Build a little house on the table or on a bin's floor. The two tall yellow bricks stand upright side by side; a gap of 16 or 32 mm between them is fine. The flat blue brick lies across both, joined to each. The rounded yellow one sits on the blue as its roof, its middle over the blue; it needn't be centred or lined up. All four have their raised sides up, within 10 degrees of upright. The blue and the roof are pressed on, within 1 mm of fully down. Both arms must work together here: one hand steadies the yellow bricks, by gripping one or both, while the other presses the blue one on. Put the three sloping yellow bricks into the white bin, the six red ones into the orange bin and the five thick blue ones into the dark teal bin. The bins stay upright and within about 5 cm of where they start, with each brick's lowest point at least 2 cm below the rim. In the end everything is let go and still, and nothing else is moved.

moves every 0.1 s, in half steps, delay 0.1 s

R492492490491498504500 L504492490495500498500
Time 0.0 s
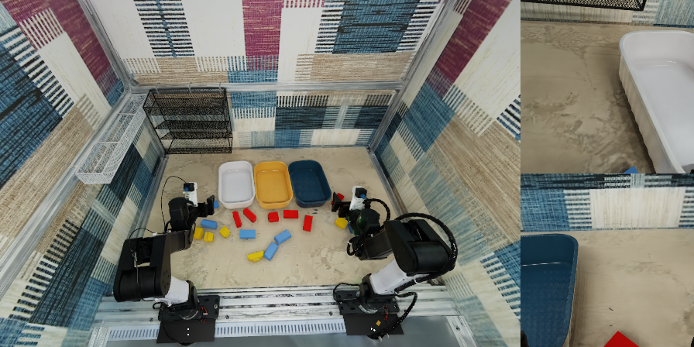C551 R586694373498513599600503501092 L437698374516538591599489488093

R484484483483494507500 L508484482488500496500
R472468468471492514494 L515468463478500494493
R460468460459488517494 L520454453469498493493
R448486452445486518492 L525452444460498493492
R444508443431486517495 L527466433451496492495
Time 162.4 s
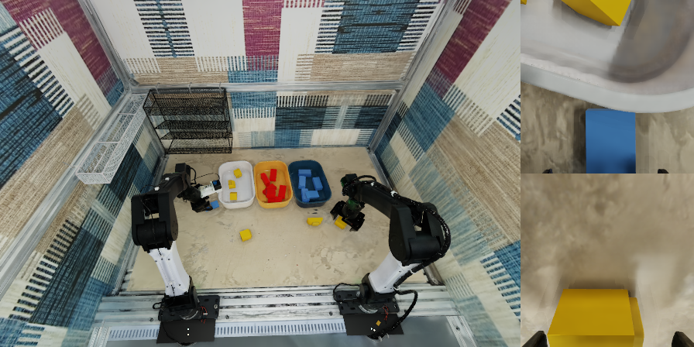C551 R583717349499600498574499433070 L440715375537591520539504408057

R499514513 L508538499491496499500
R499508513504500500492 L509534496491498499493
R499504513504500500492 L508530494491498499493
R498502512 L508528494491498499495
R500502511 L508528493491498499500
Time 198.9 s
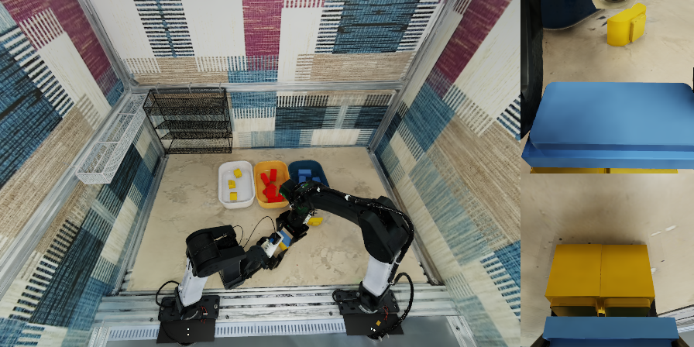C551 R520707330466589470565499424062 L518719330570537561566501425063

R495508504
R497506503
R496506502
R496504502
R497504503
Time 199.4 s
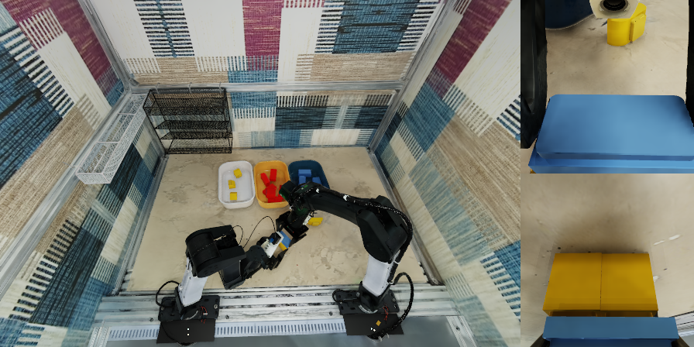C551 R520709330466589470565499424062 L518719330570537561566501425063

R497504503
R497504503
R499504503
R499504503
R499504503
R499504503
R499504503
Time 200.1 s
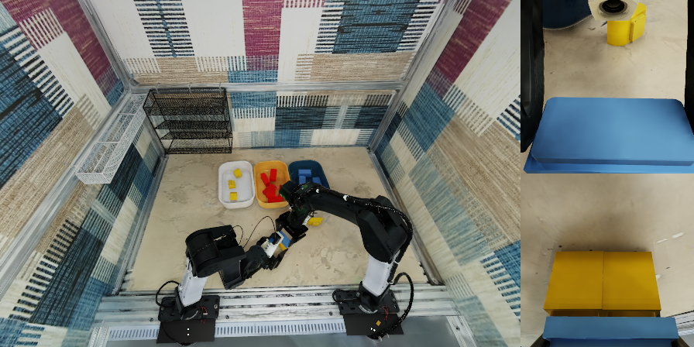C551 R519709330465589470565500424062 L518719330570537561566501425063

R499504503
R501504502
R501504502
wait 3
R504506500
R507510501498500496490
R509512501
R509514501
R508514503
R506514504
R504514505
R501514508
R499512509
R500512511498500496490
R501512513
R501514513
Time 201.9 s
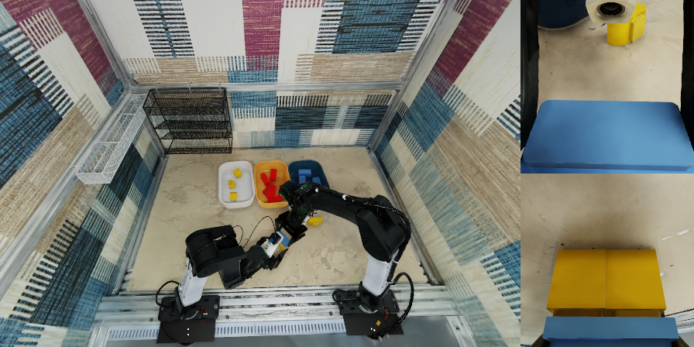C551 R519709330464588469564499423062 L518719330570537561566501425063

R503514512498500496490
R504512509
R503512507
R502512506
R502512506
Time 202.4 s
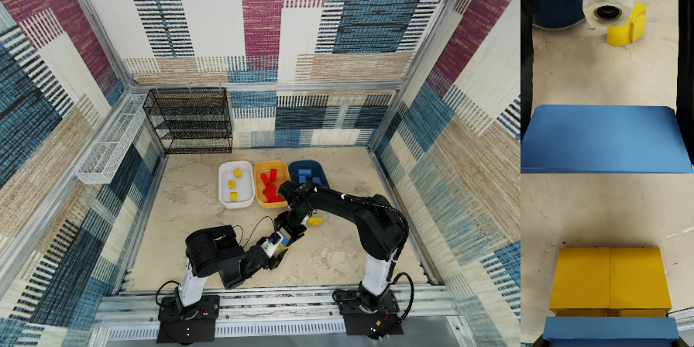C551 R518709330463587468564499423062 L518719330570537561566501425063

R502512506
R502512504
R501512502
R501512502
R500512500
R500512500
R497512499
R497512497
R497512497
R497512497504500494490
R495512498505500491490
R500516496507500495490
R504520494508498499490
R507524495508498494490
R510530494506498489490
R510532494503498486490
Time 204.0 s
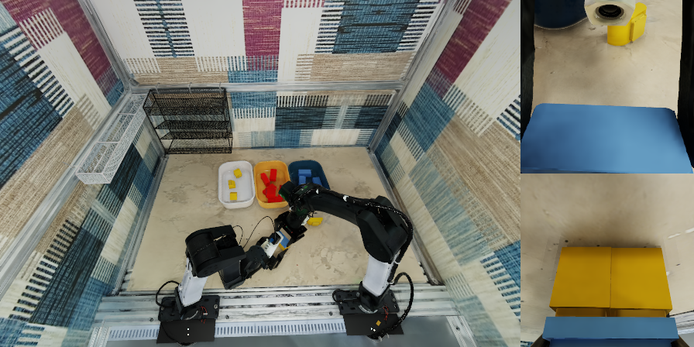C551 R518709330462588470563501423062 L518719330570537561566501425063

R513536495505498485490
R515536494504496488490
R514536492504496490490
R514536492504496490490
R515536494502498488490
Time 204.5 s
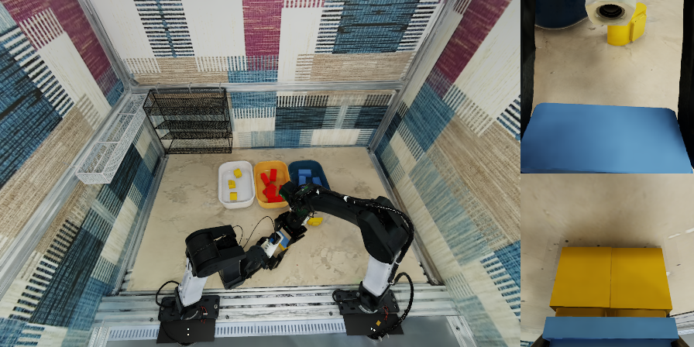C551 R518709330462588471563502422062 L518719330570537561566501425063

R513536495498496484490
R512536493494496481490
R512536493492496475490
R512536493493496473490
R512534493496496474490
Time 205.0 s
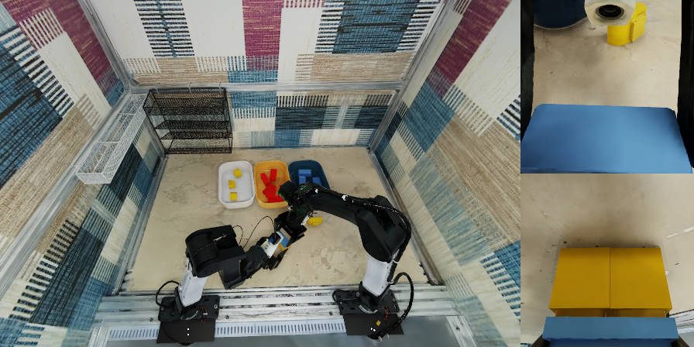C551 R518709330463588469563499423062 L518719330570537561566501425063

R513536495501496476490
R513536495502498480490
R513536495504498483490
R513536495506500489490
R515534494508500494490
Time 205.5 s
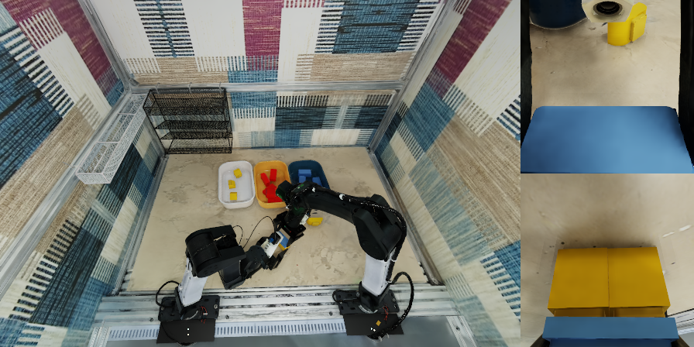C551 R518709330467589468564497423062 L518719330570537561566501425063

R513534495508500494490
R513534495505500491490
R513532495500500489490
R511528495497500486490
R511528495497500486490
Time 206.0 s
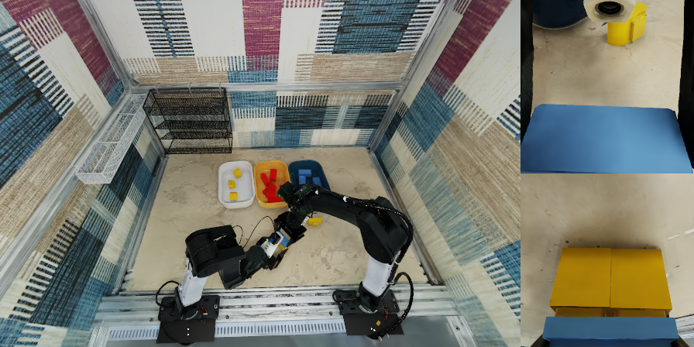C551 R518709330464589472564502423062 L518719330570537561566501425063

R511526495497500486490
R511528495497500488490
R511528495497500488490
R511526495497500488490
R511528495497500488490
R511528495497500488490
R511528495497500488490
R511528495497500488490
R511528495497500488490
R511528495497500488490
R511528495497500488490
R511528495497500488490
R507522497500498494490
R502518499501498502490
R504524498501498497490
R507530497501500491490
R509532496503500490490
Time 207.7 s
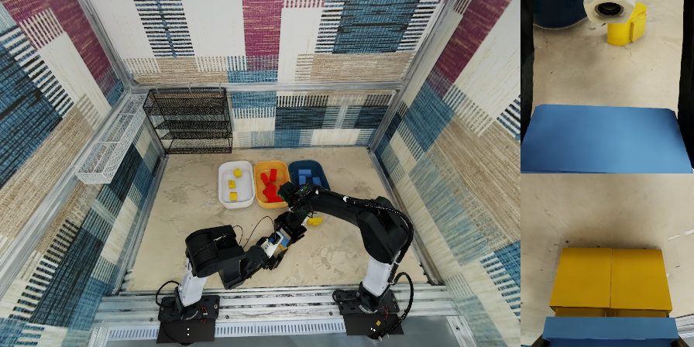C551 R518709330463589472564502423062 L518719330570537561566501425063

R512534497504500490490
R512534497503500492490
R512534497501500493490
R512534497501500493490
R512534497499500492490
